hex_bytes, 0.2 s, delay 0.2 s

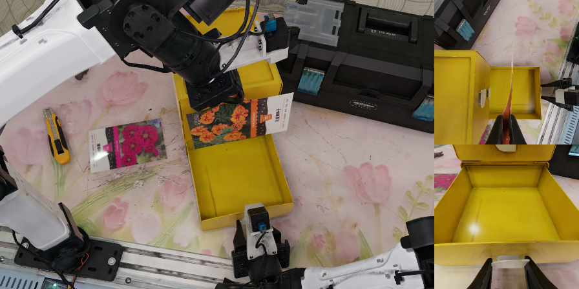R 68 701 201, -18 43 89, 98 -1 20, 38. L 30 450 329, 52 85 12, 21 1 -98, 9. Camera 744, 1 88 48, 100 -1 0

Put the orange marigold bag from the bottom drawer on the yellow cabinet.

800800800800800800B617E061883A8187FC808F35
